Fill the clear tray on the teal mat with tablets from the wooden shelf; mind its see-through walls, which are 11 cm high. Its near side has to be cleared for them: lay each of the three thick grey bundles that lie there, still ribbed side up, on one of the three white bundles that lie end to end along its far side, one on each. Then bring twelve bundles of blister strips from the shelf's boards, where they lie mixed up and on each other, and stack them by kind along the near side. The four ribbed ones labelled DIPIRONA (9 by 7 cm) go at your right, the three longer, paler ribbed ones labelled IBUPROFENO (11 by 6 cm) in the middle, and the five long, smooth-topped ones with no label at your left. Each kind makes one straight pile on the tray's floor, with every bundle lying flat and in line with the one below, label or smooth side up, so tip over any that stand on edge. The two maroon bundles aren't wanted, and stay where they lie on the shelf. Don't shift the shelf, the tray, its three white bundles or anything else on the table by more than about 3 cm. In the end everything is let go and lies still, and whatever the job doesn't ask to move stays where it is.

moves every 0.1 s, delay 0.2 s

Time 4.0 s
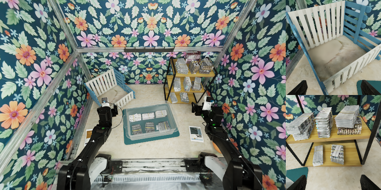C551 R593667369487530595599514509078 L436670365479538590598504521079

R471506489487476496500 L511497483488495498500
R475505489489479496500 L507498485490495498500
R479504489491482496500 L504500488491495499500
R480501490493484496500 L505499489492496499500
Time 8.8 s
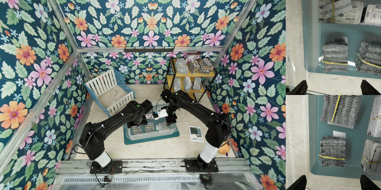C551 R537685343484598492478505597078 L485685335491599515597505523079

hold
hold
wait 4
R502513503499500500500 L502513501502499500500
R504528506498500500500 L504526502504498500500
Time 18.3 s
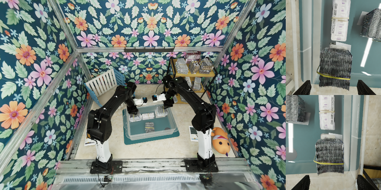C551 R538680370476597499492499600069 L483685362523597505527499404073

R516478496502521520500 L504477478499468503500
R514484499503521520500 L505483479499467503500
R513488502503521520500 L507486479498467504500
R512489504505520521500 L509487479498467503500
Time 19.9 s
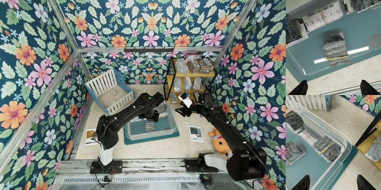C551 R558667360439557555568501574069 L509680341505599509598497480078

R505485511512516509500 L503501496500479503500
R504484510512514507500 L501502497501485503500
R504483512511513506500 L498502498502491503500
R504485511510512505500 L496502500503495503500
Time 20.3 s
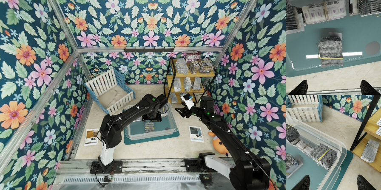C551 R559665360442548567576502565069 L511682340503600508600497499078

R504486510510512505500 L495505499502497503500
R505487509510512505500 L495506499502498503500
R505487509509511505500 L496504500503498503500
R505487509508509504500 L497500500503499502500
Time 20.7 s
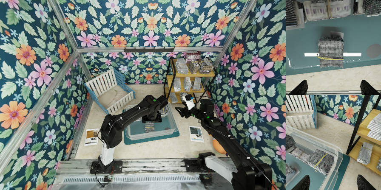C551 R559664361447541574581501558069 L511685339501600507600498502078

R504488509507507502500 L497497500503499502500
R503490508506505502500 L497496500503499502500
R502492507505504501500 L496495499503499503500
R502493507504503501500 L496495499503499503500
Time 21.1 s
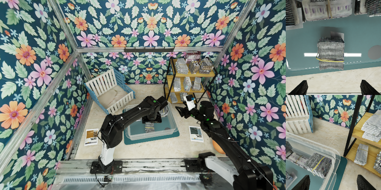C551 R560662361449538578584501554069 L511686340502600508600498503078

R501493506503502501500 L495495499502499503500
R501495504 L495495499502499502500
R500498503 L496495500
L497496499
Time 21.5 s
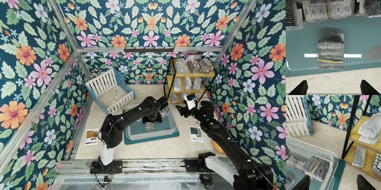C551 R560661363451535580585500552069 L511686340501600509600499503078

L498496499
L499496498
L499496499
L500496499
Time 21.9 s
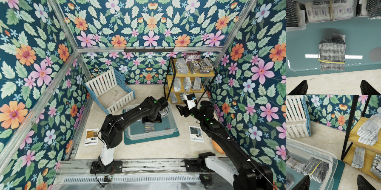C551 R560661363451535580586500552069 L511686340499599510600500504078

L500497499
hold
hold
hold
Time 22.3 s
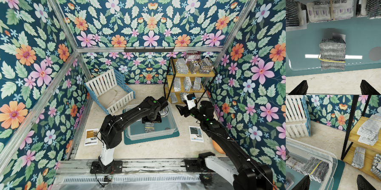C551 R560661363451535580586500552069 L510685340500599511600500504078

hold
R500498500502501500500 L500516500
R499498500503503501500 L500531501
R499498500503504501500 L500537502
R501499501504505502500 L505539506
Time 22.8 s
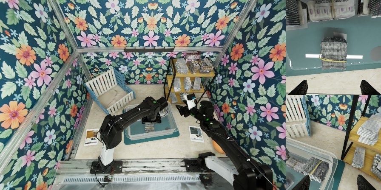C551 R560661363451534580586500552069 L509689338497600509600502504078

R503501501504507503500 L508539509503499496500
R504502500504507503500 L508537510503499496500
R503500500505508503500 L509536510503499497500
R504498501507509503500 L509537510502499497500
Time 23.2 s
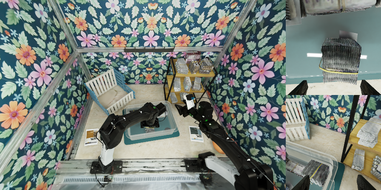C551 R559660363453531583587500549069 L507701337497600508600503504078

R505498501508510504500 L508535509
R506497501509511504500 L505532508
R507496501509512504500 L505522507
R507494500509512504500 L504515506
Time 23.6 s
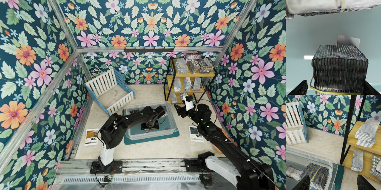C551 R558661363458526587590500543069 L509709338499600510600501504078

R508493500510512504500 L503512505
R509494499509512504500 L501513504
R509495499507510503500 L500513503499500501464
R509495500505507503500 L500511502499500501464
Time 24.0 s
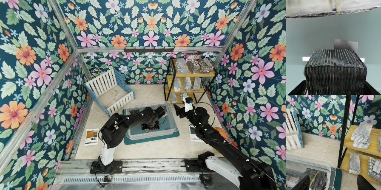C551 R558660363465519592593499536069 L510710339500599511600499504078

R509496500504505502500 L500506501499500501482
R507499499503504502500 L500506501499500501487
R506501499502503501500 L500506501499500500487
R505501499 L500506501499500500487
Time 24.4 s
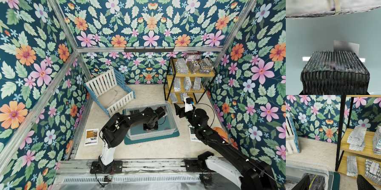C551 R559659364469514594595500532069 L510711339500599511600500504056

R503495501500502500500 L500491501
R502491503 L499476500
R502490504499502500500 L499468500
R502484507498503500500 L499458504500505500490
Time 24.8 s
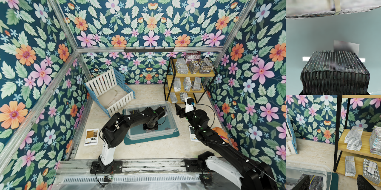C551 R560659363471513595596500529069 L510710339499599510600500504056

R501480509497504499500 L498454505500510499490
R502478511496504499506 L496456507500517499490
R502481511494505498506 L495460508500523500490
R502485511493505498500 L495464509500527500490
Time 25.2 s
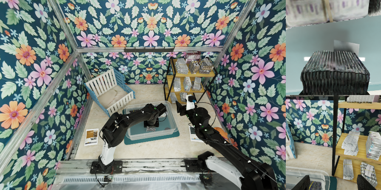C551 R561651366474511596597500526071 L511702342500599511600500499056

R502486511492505497500 L497467510500530499490
R502486511492505497500 L497473512500532499490
R501485511492505497500 L497478512500532499490
R501485511492505498500 L498483513499533500490
